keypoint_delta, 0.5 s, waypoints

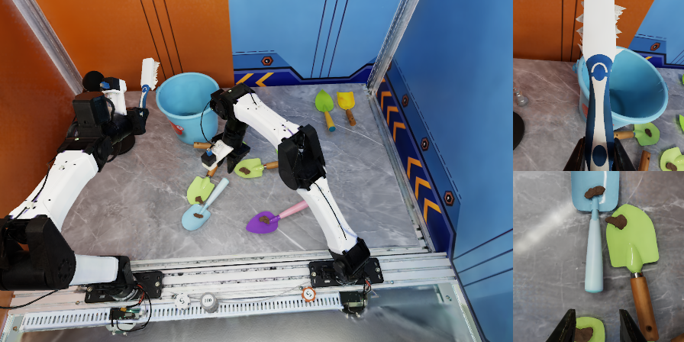R -95 783 507, -27 91 -33, -80 -2 60, 34. L -321 630 584, 23 46 86, 96 -26 -12, 22. Camera 878, 0 85 53, 100 0 0

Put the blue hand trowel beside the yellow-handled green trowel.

R485574476510499493502502496 L500500500479505503521494497
